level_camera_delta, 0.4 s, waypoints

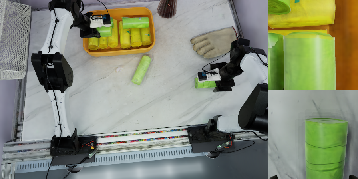R 349 848 299, -18 98 -4, -9 2 100, 77. L -175 793 528, 44 89 16, 7 14 -99, 37. Camera 909, -1 95 30, 100 1 0

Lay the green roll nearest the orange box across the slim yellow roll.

R499536512505501499501 L506534506500499501463
